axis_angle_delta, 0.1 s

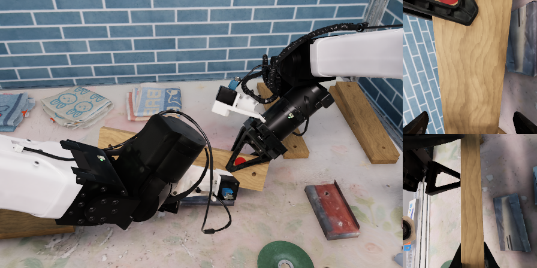R 292 -77 125, -31 72 -63, 87 -5 -49, 18. L 286 25 139, 83 -20 -52, -49 19 -85, 93. Camera -124 1 561, 75 -4 -66, -3 -100 3

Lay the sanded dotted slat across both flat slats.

right gripper: 0.0
left position: 0.6 -0.6 -0.1; rotation: -0.84 0.29 -0.45 1.5; gripper: 9.3
